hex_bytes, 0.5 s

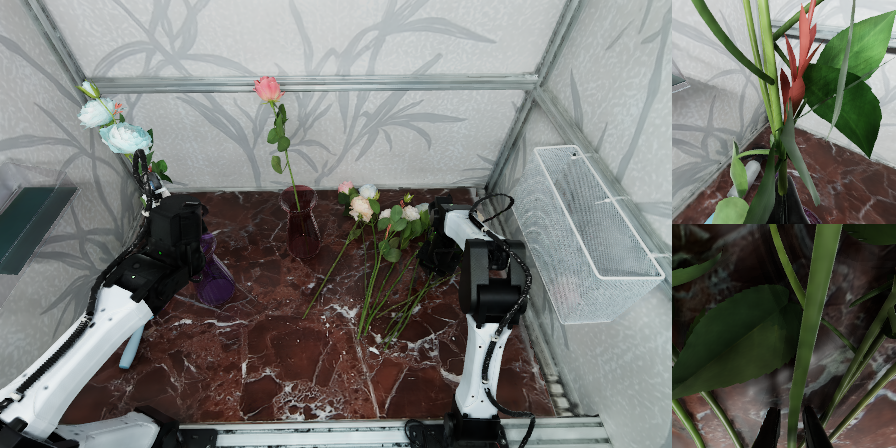R 264 868 523, 0 100 -2, 83 -1 -55, 18. L -341 538 479, -51 23 83, 85 -2 53, 1. Camera 882, 0 78 63, 100 0 0

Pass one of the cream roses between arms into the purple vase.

80C7F580580E80B7FCFFF5E876285E7D88496CDFFF
